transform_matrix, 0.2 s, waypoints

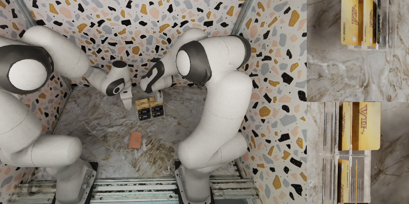R 458 -117 131, -8 -2 -100, 96 26 -8, 1. L 396 71 177, 7 1 -100, -96 -27 -7, 4. Camera -208 -72 868, 65 -3 -76, -2 -100 2
right matrix: -0.263 0.962 -0.079 0.458 0.965 0.262 -0.020 -0.117 0.001 -0.081 -0.997 0.131; gripper: 0.001
left matrix: 0.268 -0.961 0.067 0.396 -0.963 -0.268 0.012 0.071 0.007 -0.068 -0.998 0.177; gripper: 0.004

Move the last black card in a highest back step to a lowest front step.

right matrix: -0.255 0.963 -0.084 0.458 0.967 0.254 -0.023 -0.117 -0.001 -0.087 -0.996 0.118; gripper: 0.000
left gripper: 0.008
